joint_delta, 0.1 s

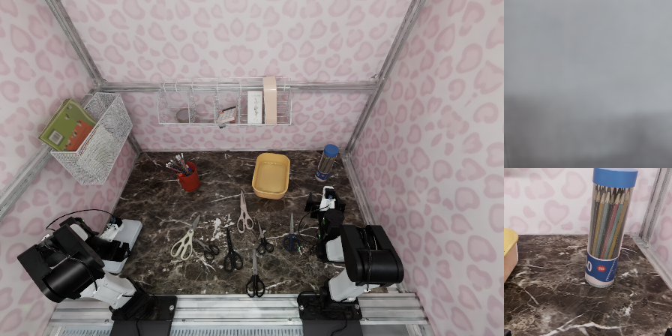R joints -2 90 11 71 7 -1, 365 -337 129, 98 -14 -16, -14 -99 5, 89. L joints 50 89 42 -37 8 56, 184 478 17, 16 -3 -99, -12 -99 1, 89. Camera -113 -59 885, 64 1 -77, 0 -100 -1

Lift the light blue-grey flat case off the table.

L500500500501500500460
